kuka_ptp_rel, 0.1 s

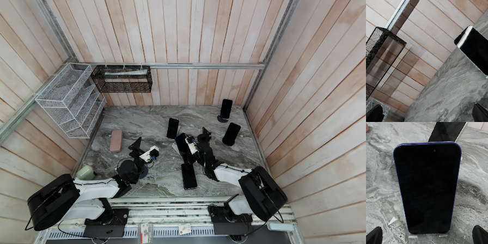R joints 31 79 26 25 -4 -3, 318 -99 104, 72 52 -47, 58 -81 -1, 93. L joints -47 75 15 61 -35 53, 300 121 195, 98 -22 1, -13 -60 -79, 93. Camera -128 -63 888, 64 -1 -77, -2 -100 0

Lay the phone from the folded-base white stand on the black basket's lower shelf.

R: PTP_REL {A1 0.14, A2 3.12, A3 1.45, A4 1.56, A5 0.15, A6 0.14}
R: GRIP(93.1)
